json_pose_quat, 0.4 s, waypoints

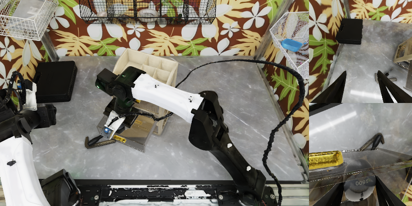R 239 148 114, -1 26 -97, 41 88 23, 62. L 230 390 205, 75 10 -65, 13 -99 0, 70. Camera -149 17 761, 60 0 -80, 0 -100 0
{"right": {"position": [0.239, 0.148, 0.114], "rotation": [0.033, -0.208, -0.969, -0.128], "gripper": 0.062}, "left": {"position": [0.230, 0.390, 0.205], "rotation": [0.030, -0.907, -0.059, -0.415], "gripper": 0.070}}

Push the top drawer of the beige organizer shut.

{"right": {"position": [0.238, 0.146, 0.121], "rotation": [0.030, -0.207, -0.969, -0.133], "gripper": 0.073}}
